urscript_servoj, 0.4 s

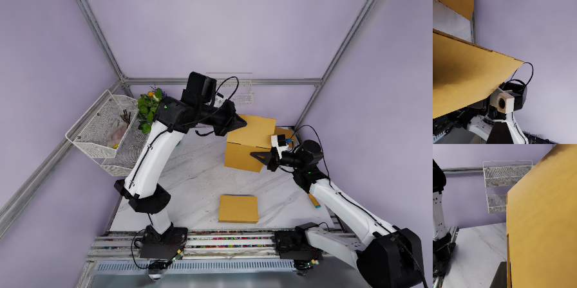R joints 15 66 43 26 -66 4, 257 -70 331, 17 99 0, 99 -17 0, 2. L joints -36 102 141 -70 34 -64, 281 -8 469, 26 -87 -43, 2 -44 90, 0. Camera -81 70 798, 63 2 -78, 4 -100 1
servoj([0.2672, 1.1438, 0.7554, 0.4546, -1.1470, 0.0743]) # right
rq_move(250) # right
servoj([-0.6285, 1.7839, 2.4656, -1.2281, 0.5858, -1.1184]) # left
rq_move(255) # left

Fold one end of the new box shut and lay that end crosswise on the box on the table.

servoj([0.2683, 1.1464, 0.7482, 0.4509, -1.1393, 0.0764]) # right
rq_move(255) # right
servoj([-0.6384, 1.8009, 2.4461, -1.1909, 0.5721, -1.1285]) # left
